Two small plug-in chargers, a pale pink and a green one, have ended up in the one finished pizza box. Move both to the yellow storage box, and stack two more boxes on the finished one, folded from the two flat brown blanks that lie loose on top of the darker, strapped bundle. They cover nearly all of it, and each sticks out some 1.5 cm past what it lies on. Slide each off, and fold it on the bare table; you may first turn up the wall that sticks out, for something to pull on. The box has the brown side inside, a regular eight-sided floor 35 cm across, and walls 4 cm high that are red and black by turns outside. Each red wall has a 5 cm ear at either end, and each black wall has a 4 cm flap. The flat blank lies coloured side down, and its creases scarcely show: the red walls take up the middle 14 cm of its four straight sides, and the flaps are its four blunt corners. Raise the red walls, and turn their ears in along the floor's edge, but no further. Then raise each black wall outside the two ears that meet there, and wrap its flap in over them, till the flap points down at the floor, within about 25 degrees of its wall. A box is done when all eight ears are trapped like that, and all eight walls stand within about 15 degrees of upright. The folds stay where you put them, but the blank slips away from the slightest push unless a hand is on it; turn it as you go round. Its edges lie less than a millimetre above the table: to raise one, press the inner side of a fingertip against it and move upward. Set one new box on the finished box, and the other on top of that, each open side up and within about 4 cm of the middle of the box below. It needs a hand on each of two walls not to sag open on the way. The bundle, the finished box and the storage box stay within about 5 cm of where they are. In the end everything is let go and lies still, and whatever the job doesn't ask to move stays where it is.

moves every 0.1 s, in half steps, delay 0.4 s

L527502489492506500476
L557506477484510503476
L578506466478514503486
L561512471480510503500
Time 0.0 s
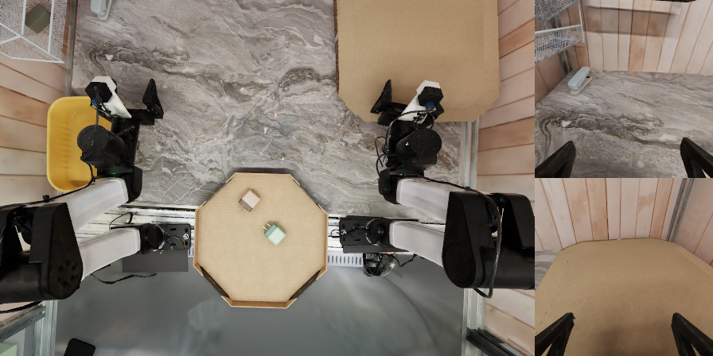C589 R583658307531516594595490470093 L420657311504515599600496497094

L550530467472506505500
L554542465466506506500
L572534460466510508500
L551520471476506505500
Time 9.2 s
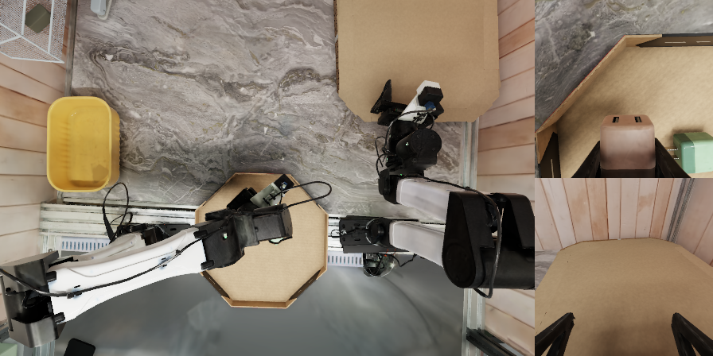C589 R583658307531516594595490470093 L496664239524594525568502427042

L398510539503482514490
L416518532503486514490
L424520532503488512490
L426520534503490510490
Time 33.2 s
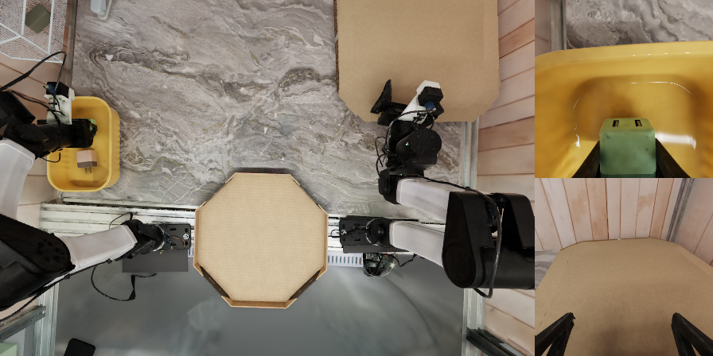C589 R583658307531516594595490470093 L378676289492592538599510497042

L503526490492498498500
L506478492
L506426498
L506384502
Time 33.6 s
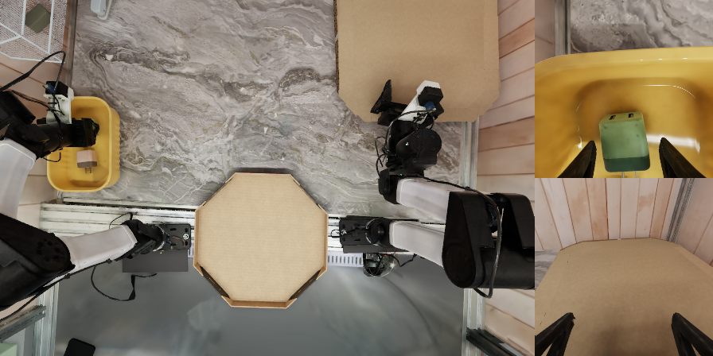C589 R583658307531516594595490470093 L378677289490592537599511498057

L504352506
L508390498
L513442485
L517486477492500496500
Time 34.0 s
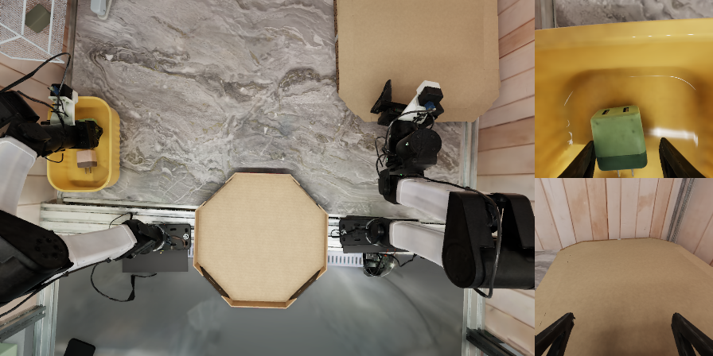C589 R583658307531516594595490470093 L379674288491594534600510498057

L511494483494500496500
L506490492
L502488498
L500486502
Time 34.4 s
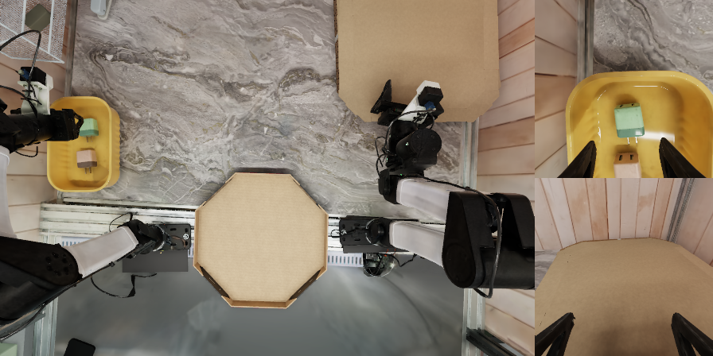C589 R583658307531516594595490470093 L379661289490593536599511499057

L496486504
L496486506
L496490506
L496496504
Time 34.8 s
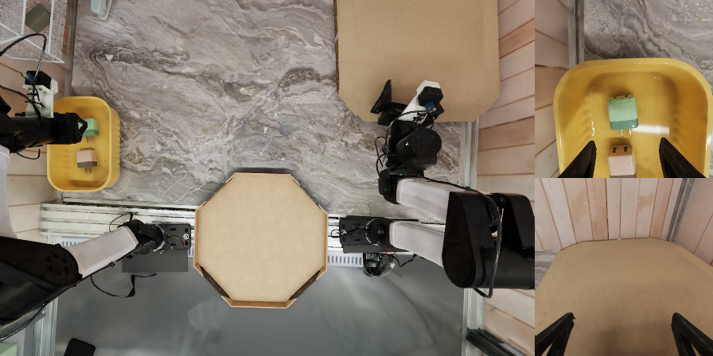C589 R583658307531516594595490470093 L380661287492594533600509498057

hold
hold
hold
hold
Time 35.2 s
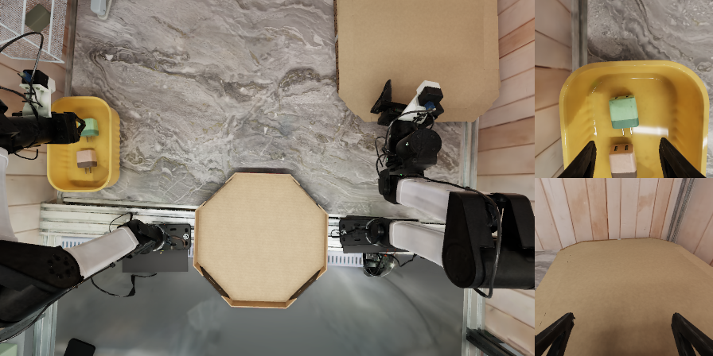C589 R583658307531516594595490470093 L380660287491593534599510498057

hold
R504502492495492486460
R505504484489484473460
R509506476484478463464
R505508472482472457486
R499516472478468453492
R494524470473466451500
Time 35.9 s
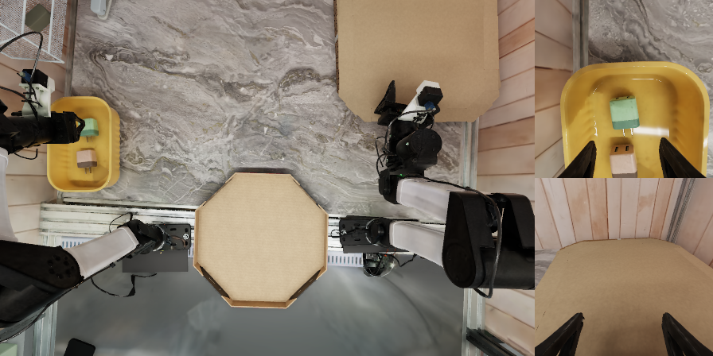C589 R584658306530516594595486472054 L380660288490593535599511498057

R490528470471464451500
R490530468472464453500
R490536468470464453500
R492538468470464453500
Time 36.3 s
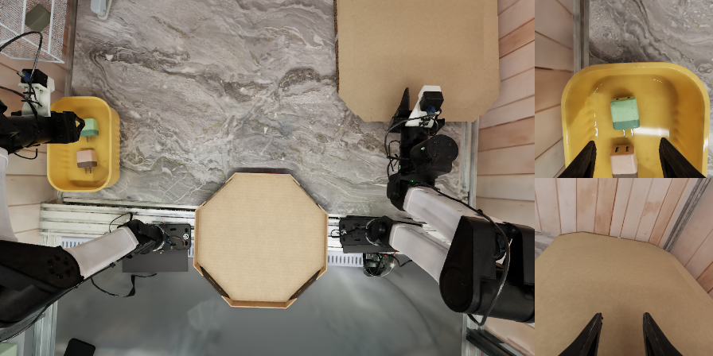C589 R587656302524516596592465483040 L379660288490593535599511498057

R492534468470464453500
R494528470472464453500
R495520474474464455500
R495522474474464455500
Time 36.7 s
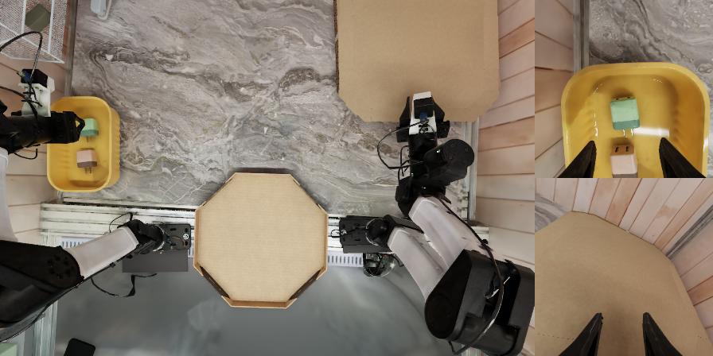C589 R588657298515522596582443500040 L379660288490593535599511498057

R495526474474464455500
R497526472474464455500
R497526472476464455500
R499522474478464455500
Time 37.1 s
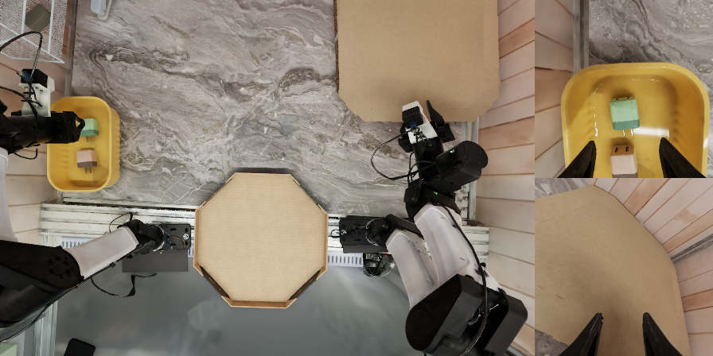C589 R590659294508530595566426517040 L380660288490593535599511498057

R497524474478464455500
R499524476478464455500
R501522478478466455500
R503522478478466455500
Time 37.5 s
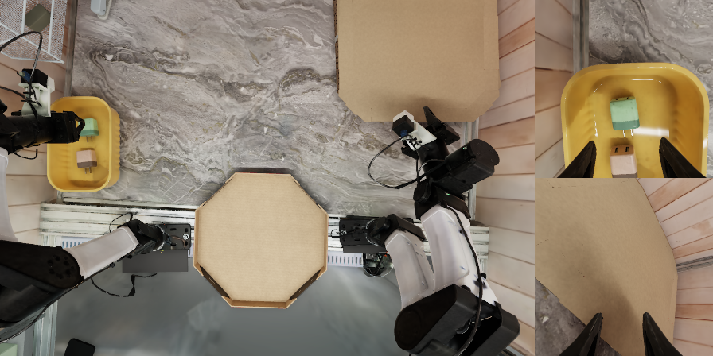C589 R591663290503540592544417535040 L380660288491593535599511498057

R505524478478466455500
R509528476478470455500
R507530486482478467500
R504526494487486481500
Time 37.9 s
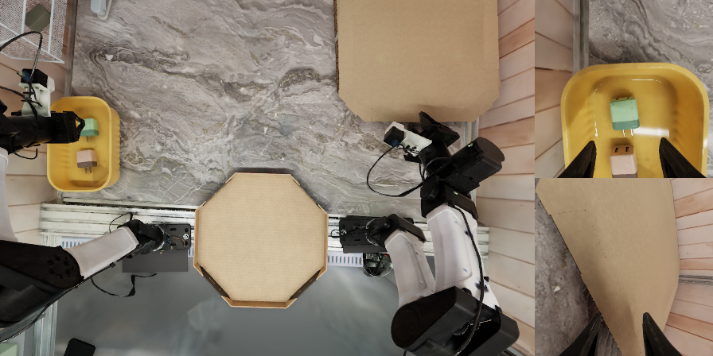C589 R592666287498548588518414548040 L380660288491593535599511498057

R502522502492494490500
R502516506496496494500
R503512510
R499514510
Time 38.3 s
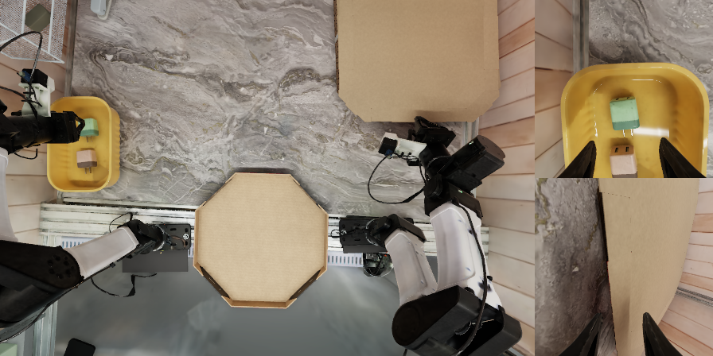C589 R593670285497556583497417556040 L380660288491593535599511498057

R496512506
R496508502
R496506498
R494508496
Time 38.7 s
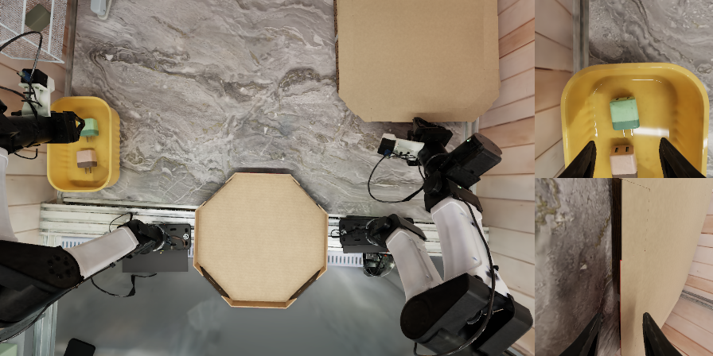C589 R594672286498557582494418557040 L380660288491593535599511498057

R492510494
R492512494
R494510494
R496510494
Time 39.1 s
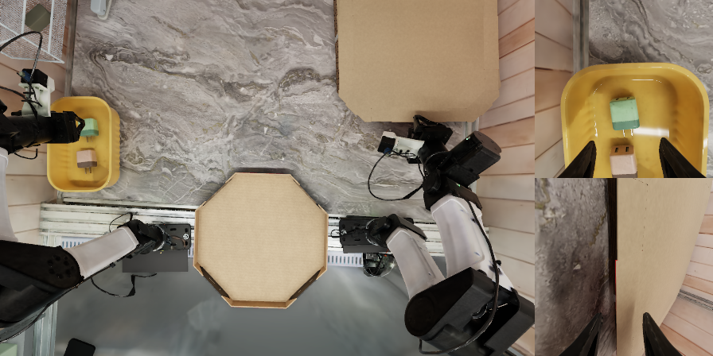C589 R594672287498556583493417556040 L380660288491593535599511498057

R498504496
R498504498
R498504498
R498504498
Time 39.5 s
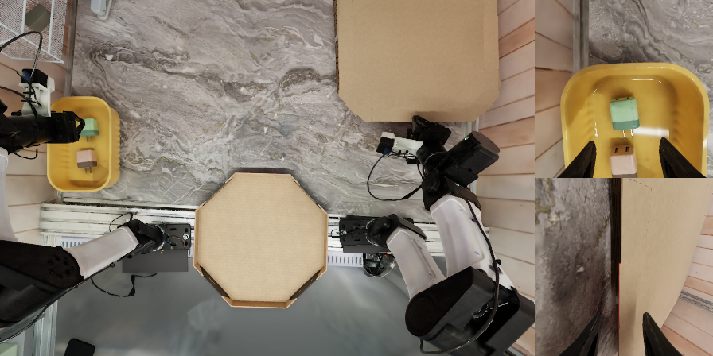C589 R594673287498557582493418556040 L380660288491593535599511498057

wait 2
R497504514500502502494
R497506528500502502494
R502504532
R510490536506506498495
R516474541510508495495
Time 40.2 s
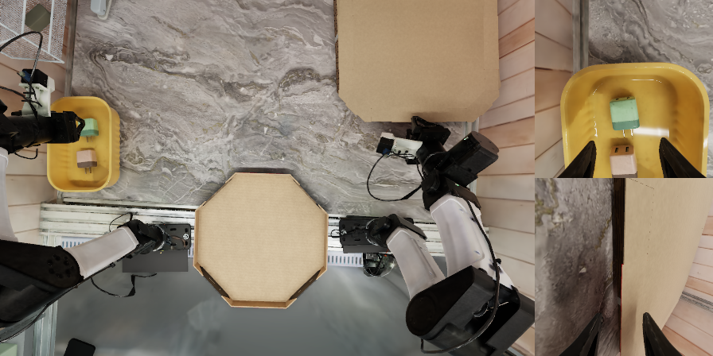C589 R593673287497558582494418557037 L380660288491593535599511498057

R518466535512506495491
R517464525510506497494
R515460519510506497491
R515456517508506498494
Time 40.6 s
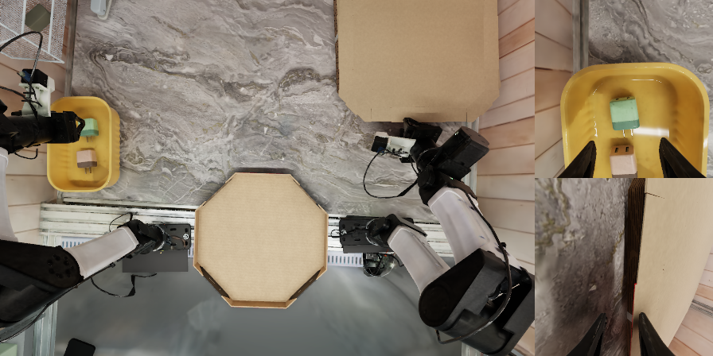C589 R591677289496561579494421560030 L380660288491593535599511498057

R515456517508504498490
R513458517506504500493
R511468513506504500491
R511472513506504500495
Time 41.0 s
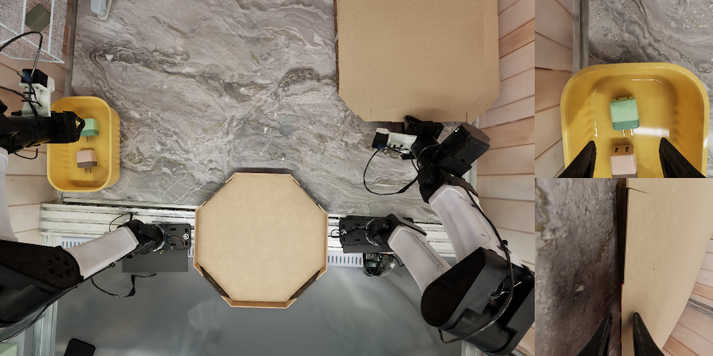C589 R592675290497560580494420559019 L380660288491593535599511498057

R511472515508504498500
R511472515508504498500
R511470517508504498500
R511470517508504498500
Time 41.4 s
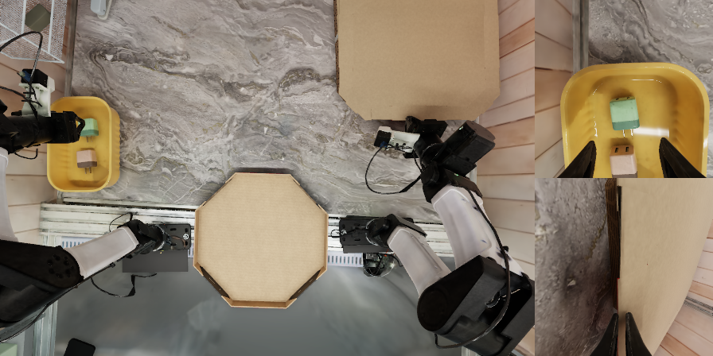C589 R592674290497560580494420560005 L380660288491593535599511498057

R509474516508502498500
R507482512506502500500
R502492506
R502496504
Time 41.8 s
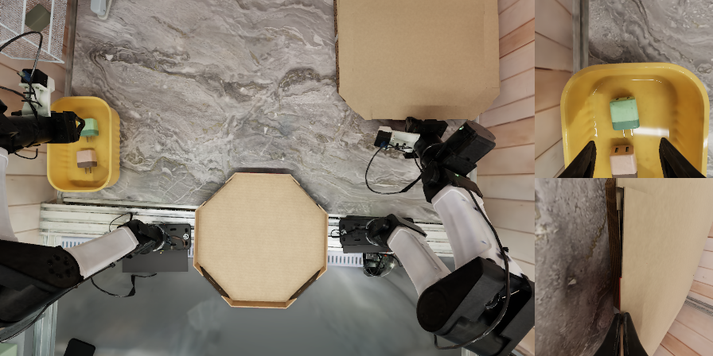C589 R592672291498560580495420560005 L380660288491593535599511498057

hold
hold
hold
hold
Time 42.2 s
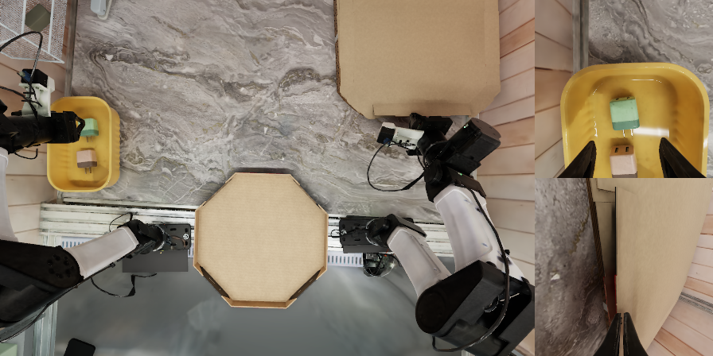C589 R593670292499558581495419558005 L380660288491593535599511498057

hold
R498500496500498500506
R498496494500498500506
R498502492
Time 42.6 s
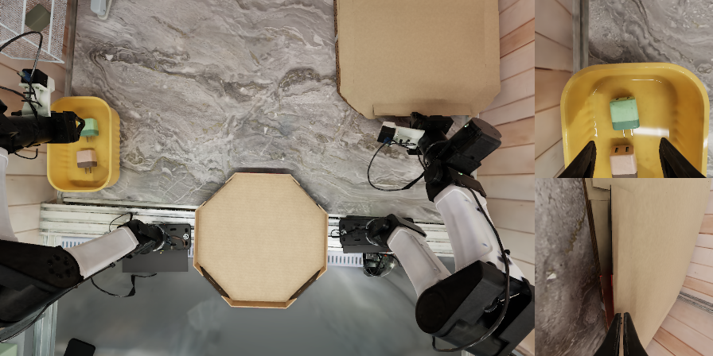C589 R593670292499557582495418557005 L380660288491593535599511498057

R495508488
R495516486
R495518488
R495520490
R495520490
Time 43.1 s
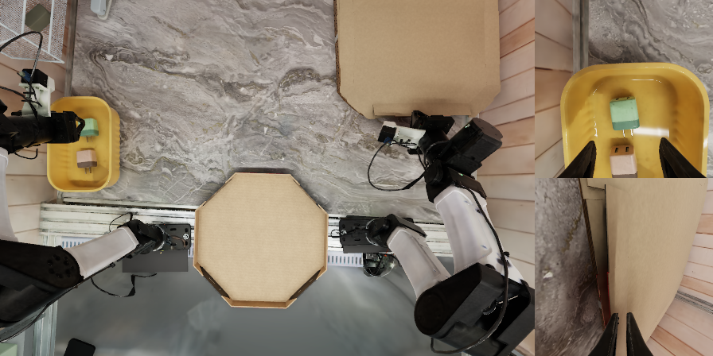C589 R593669292499556583494418556010 L380660288491593535599511498057

R493522488
R493522488
R493522486494498502500
R493520488
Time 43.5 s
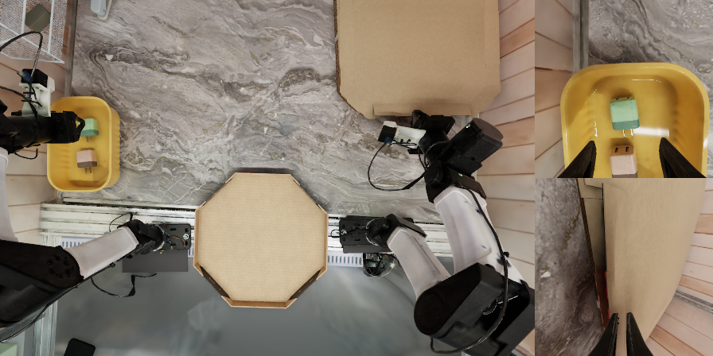C589 R594669293499555583494417555010 L380660288491593535599511498057

R498512492
R500506496
hold
hold
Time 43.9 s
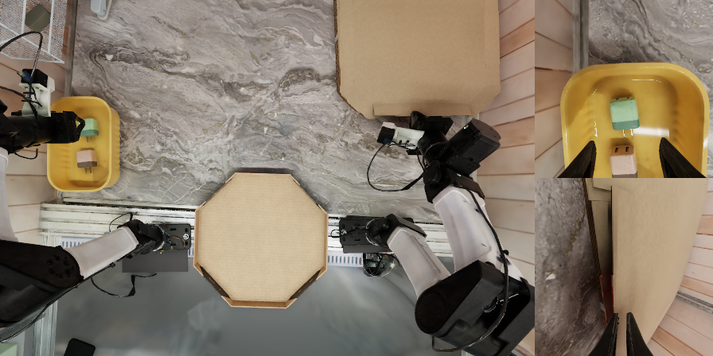C589 R593671292498557582494418557010 L380660288491593535599511498057

hold
R498504504
R498508508
R501508510
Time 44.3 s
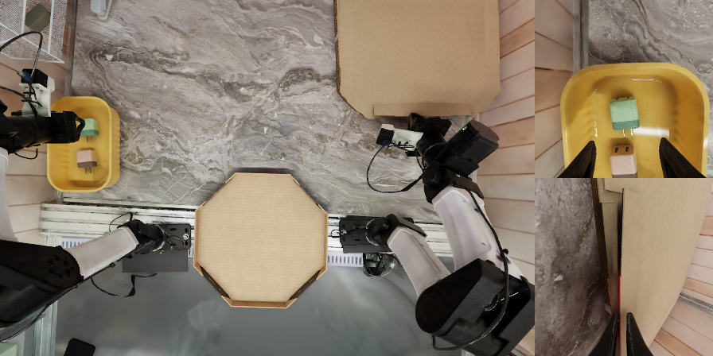C589 R593672291498557582494418557010 L380660288491593535599511498057

R501504514
R501498514
R501496516
R501494514
R501492512
R501492510
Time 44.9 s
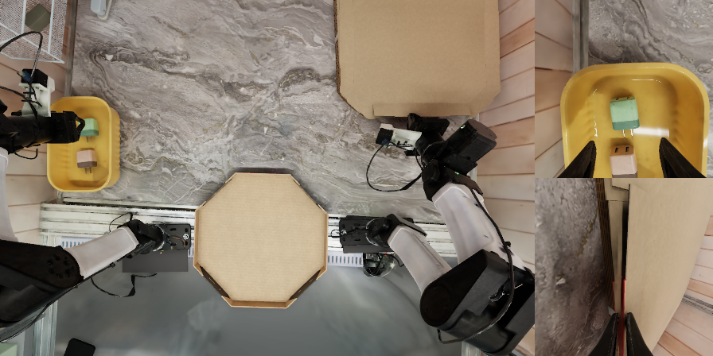C589 R593674292498558581495419558010 L380660288491593535599511498057

R501492510
R501492510
R501492510
R501492510
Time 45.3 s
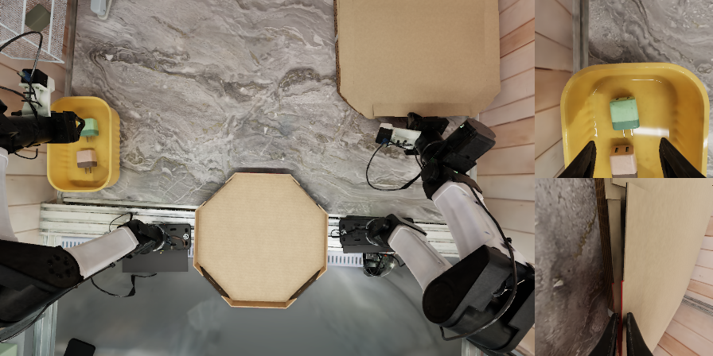C589 R593674292497558581495419558010 L380660288491593535599511498057

R502494508
R502494506
R504494504
R504494504
R504496502
R502498500
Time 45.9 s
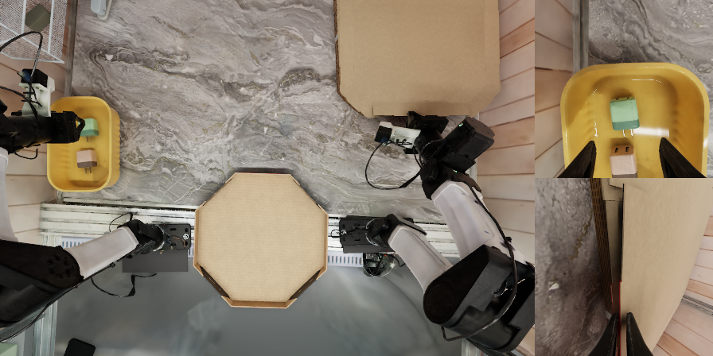C589 R593674293498558581495419558010 L380660288491593535599511498057

hold
hold
R500500500500500500496
hold
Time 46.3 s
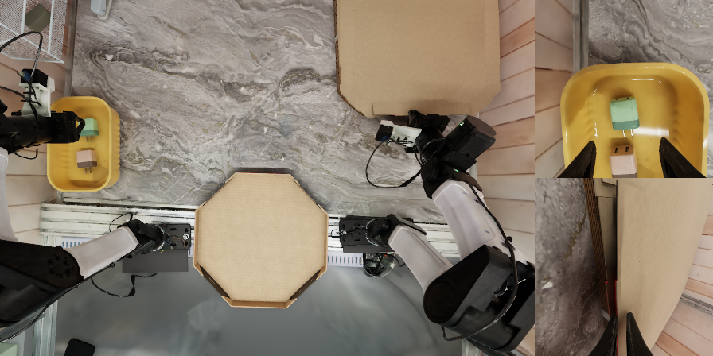C589 R593673294498557582495418557010 L380660288491593535599511498057

R500498500
R500494500
R500488502500500500495
R500484502500500500495
R500476504
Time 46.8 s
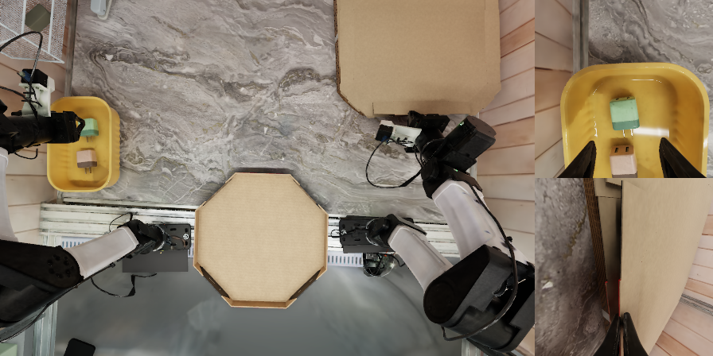C589 R593673294498557582495418557005 L380660288491593535599511498057

R500474506
R498478504
R498486502
R498492500
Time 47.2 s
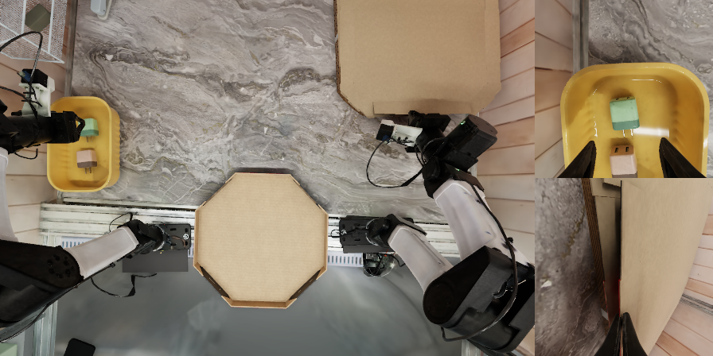C589 R593672294498558581495419558004 L380660288491593535599511498057

R498492502
R498492502
R498492502
R498492502
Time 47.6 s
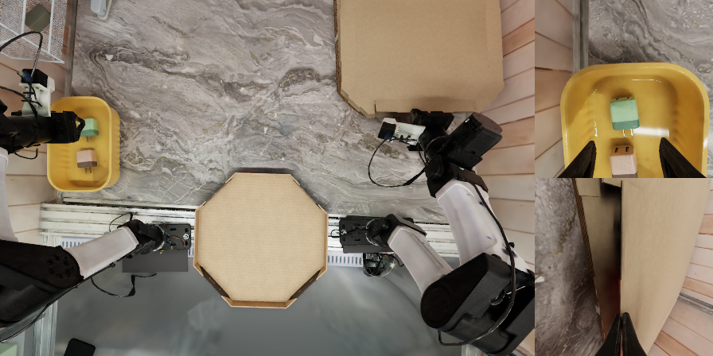C589 R593670294498558581495419558004 L380660288491593535599511498057

R498494502
R500496502
R500496502
hold
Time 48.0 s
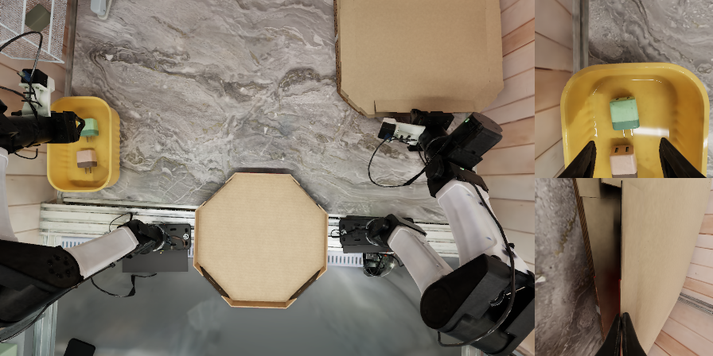C589 R593670294498558581495419558004 L380660288491593535599511498057

R493494482
R484490461
R481500443
R480526431
R483546439488498505497
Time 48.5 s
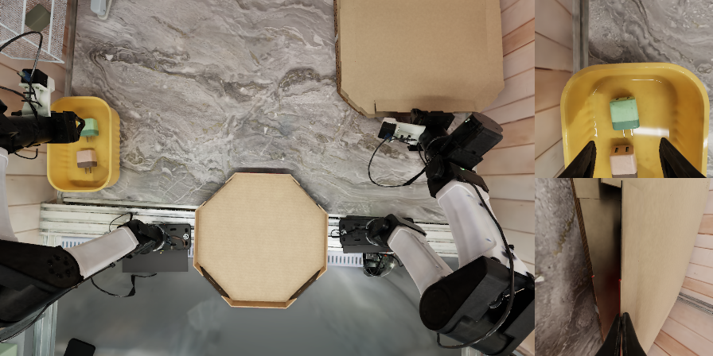C589 R593669294499558582495418557003 L380660288491593535599511498057

R488556453488498505497
R490554466490498505497
R493546476492498504497
R495534484
